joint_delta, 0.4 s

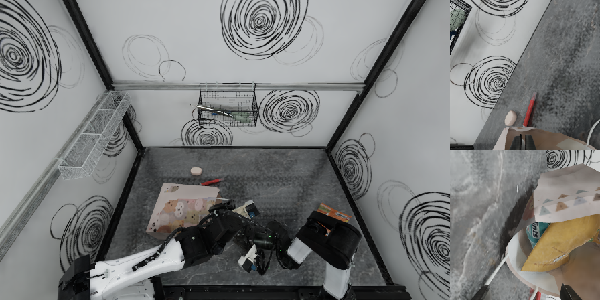R joints 45 111 19 72 -30 -93, 204 19 56, 22 93 -30, 18 26 95, 55. L joints -65 70 51 -12 -42 30, 255 40 252, 88 -28 -39, -48 -49 -73, 3. Camera -75 64 892, 67 0 -74, 0 -100 1

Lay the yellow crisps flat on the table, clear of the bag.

R574624601606648615501 L501500502500497500497
